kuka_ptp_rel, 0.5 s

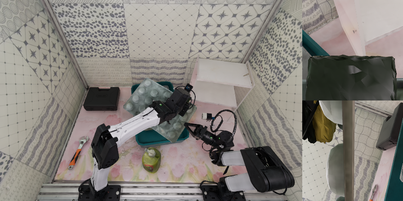R joints 9 82 11 80 -48 77, 279 -134 200, 54 83 10, 32 -10 -94, 4. L joints -54 111 105 -29 -20 -2, 378 -108 270, 72 -42 -55, -58 -80 -15, 51. Camera -119 55 884, 64 0 -77, 0 -100 0

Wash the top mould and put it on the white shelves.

R: PTP_REL {A1 0.22, A2 -0.70, A3 0.00, A4 -1.15, A5 -0.01, A6 -0.44}
R: GRIP(0.0)
L: PTP_REL {A1 8.21, A2 -2.67, A3 -1.94, A4 0.30, A5 6.99, A6 4.45}
L: GRIP(46.6)
